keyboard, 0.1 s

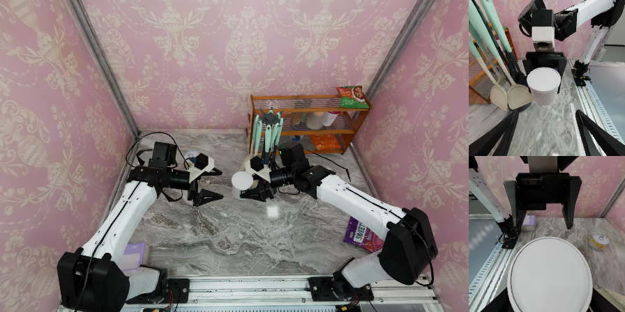R 33 613 375, -93 36 -6, -5 2 100, 62. L -44 582 365, 95 31 6, 7 -2 -100, 85. Camera 857, 1 77 63, 100 -1 0

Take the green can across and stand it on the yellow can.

R> x11 L> x1
